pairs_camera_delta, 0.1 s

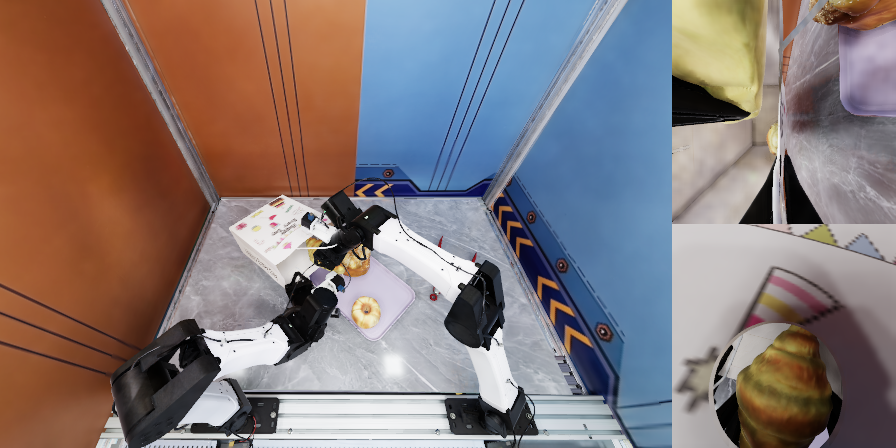R -32 83 750, -46 37 81, 48 -66 58, 71. L -108 149 745, -28 -54 79, 19 78 60, 2. Camera 793, 0 -64 -76

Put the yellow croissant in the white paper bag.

R: position x=-14 y=-4 z=+12 rotation rx=+1.7 ry=-0.7 rz=+1.2 grip=+13 | L: rotation rx=-0.1 ry=+0.0 rz=+0.0 grip=-2
